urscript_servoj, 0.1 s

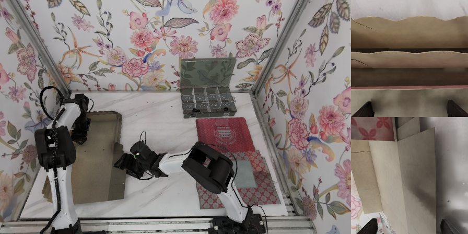R joints 54 121 66 17 -19 76, 273 154 46, 18 79 -59, -14 -57 -81, 70. L joints 2 144 122 -67 -16 -87, 481 372 21, 0 28 -96, 100 -1 0, 81. Camera -108 -28 900, 60 -8 -79, -11 -99 2
servoj([0.9412, 2.1197, 1.1578, 0.3036, -0.3283, 1.3191]) # right
rq_move(67) # right
servoj([0.0388, 2.5065, 2.1223, -1.1771, -0.2750, -1.5133]) # left
rq_move(38) # left

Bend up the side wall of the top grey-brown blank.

servoj([0.9496, 2.1229, 1.1851, 0.2362, -0.3331, 1.3241]) # right
rq_move(66) # right
servoj([0.0375, 2.5174, 2.1123, -1.1644, -0.2771, -1.5124]) # left
rq_move(39) # left
